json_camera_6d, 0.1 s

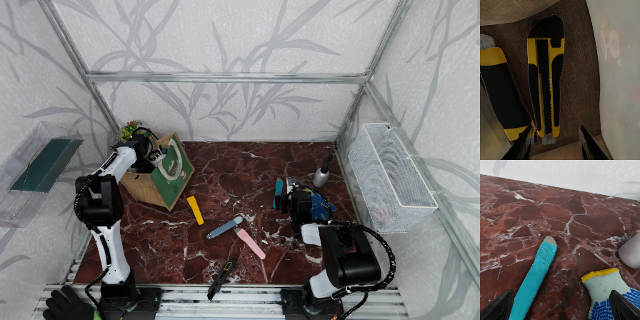R 210 142 975, 1 -38 93, 99 -12 -6, 95. L -345 89 1015, 25 52 82, 83 31 -46, 44. Camera 929, 0 -63 -78
{"right": {"position": [0.210, 0.142, 0.975], "rotation": [-0.136, -0.918, -0.373, 0.991, -0.122, -0.060], "gripper": 0.095}, "left": {"position": [-0.345, 0.089, 1.015], "rotation": [0.492, -0.795, 0.354, 0.833, 0.313, -0.456], "gripper": 0.044}}

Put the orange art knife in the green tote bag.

{"right": {"position": [0.210, 0.142, 0.975], "rotation": [-0.136, -0.918, -0.373, 0.991, -0.122, -0.060], "gripper": 0.095}, "left": {"position": [-0.346, 0.086, 1.014], "rotation": [0.497, -0.797, 0.345, 0.829, 0.319, -0.459], "gripper": 0.044}}
